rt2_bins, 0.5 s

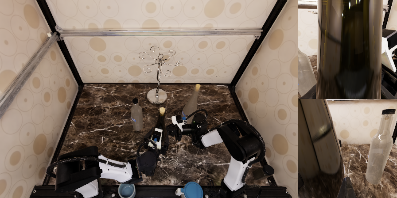R 271 -13 161, -5 100 0, 100 4 -3, 0. L 237 4 206, 95 -30 -2, -30 -95 -3, 69. Camera -127 54 899, 63 0 -77, 1 -100 0

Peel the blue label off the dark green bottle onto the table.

0 137 134 125 129 127 128 255 128 128 128 128 128 128 176
